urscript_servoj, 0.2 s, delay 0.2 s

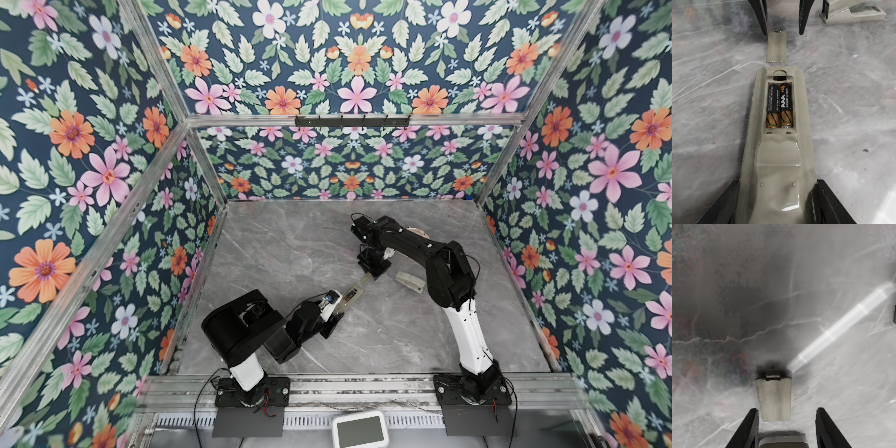R joints 34 132 108 -69 -2 81, 356 -55 32, -6 1 -100, -72 -69 4, 40. L joints -44 96 9 57 1 0, 232 74 15, 60 -61 -52, -71 -70 0, 49. Camera -127 73 901, 64 0 -77, -1 -100 0
servoj([0.6019, 2.3007, 1.8891, -1.2026, -0.0419, 1.4131]) # right
rq_move(149) # right
servoj([-0.7758, 1.6837, 0.1494, 1.0028, 0.0107, -0.0052]) # left
rq_move(122) # left

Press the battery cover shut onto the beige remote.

servoj([0.5967, 2.2791, 1.9020, -1.2073, 0.0001, 1.3954]) # right
rq_move(148) # right
rq_move(239) # left
